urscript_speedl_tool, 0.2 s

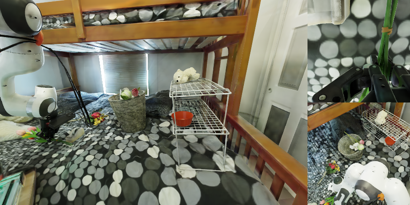R -638 433 648, -24 97 8, -17 4 -98, 15. Camera 476, 0 30 95, 100 1 0

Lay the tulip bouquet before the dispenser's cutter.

speedl(in_tool([0.006, 0.002, 0.028, 0.00, 0.00, 0.00]), a=5)
rq_move(255)
